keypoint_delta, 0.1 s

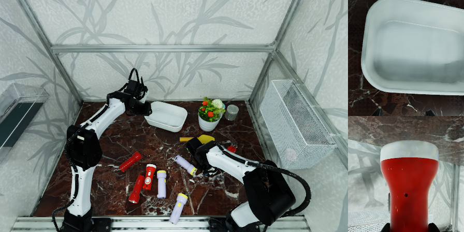R 247 741 390, 75 50 44, -54 8 84, 32. L -149 723 636, 30 84 45, 94 -20 -27, 38. Camera 880, 0 77 64, 100 1 0

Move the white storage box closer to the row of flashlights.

R519511492480514517516507466 L484515520516494494511498506
